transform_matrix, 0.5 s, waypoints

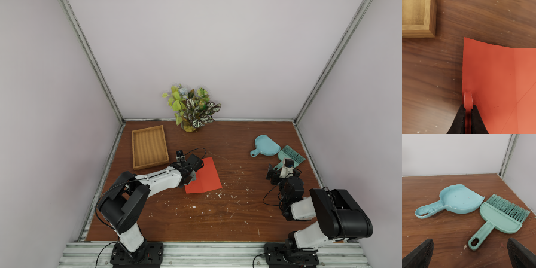R 347 -334 93, 95 -15 -28, -15 -99 2, 88. L 333 139 53, 53 13 -84, 25 -97 1, 8. Camera -107 52 893, 64 0 -77, 0 -100 0
right matrix: 0.275 -0.149 0.950 0.347 -0.025 -0.989 -0.148 -0.334 0.961 0.017 -0.276 0.093; gripper: 0.088
left matrix: 0.813 0.247 0.527 0.333 0.211 -0.969 0.128 0.139 0.543 0.008 -0.840 0.053; gripper: 0.008

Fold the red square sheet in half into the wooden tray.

right matrix: 0.275 -0.149 0.950 0.347 -0.025 -0.989 -0.148 -0.334 0.961 0.017 -0.275 0.093
left matrix: 0.824 0.243 0.512 0.350 0.199 -0.970 0.141 0.162 0.531 -0.015 -0.847 0.162; gripper: 0.000
